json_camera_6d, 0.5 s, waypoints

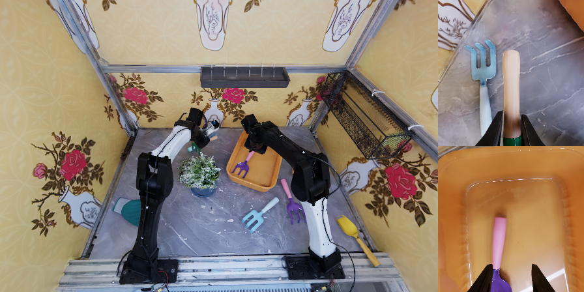R 193 11 890, 20 26 94, 89 35 -28, 41. L -73 -23 917, 27 21 94, 61 72 -34, 17. Camera 796, 0 -64 -77
{"right": {"position": [0.193, 0.011, 0.890], "rotation": [0.400, -0.901, 0.165, 0.894, 0.345, -0.284], "gripper": 0.041}, "left": {"position": [-0.073, -0.023, 0.917], "rotation": [0.748, -0.660, -0.064, 0.607, 0.720, -0.337], "gripper": 0.017}}

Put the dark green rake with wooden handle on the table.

{"right": {"position": [0.166, 0.014, 0.893], "rotation": [0.449, -0.888, 0.096, 0.858, 0.398, -0.325], "gripper": 0.041}, "left": {"position": [-0.117, -0.003, 0.929], "rotation": [0.754, -0.651, -0.092, 0.570, 0.717, -0.402], "gripper": 0.003}}
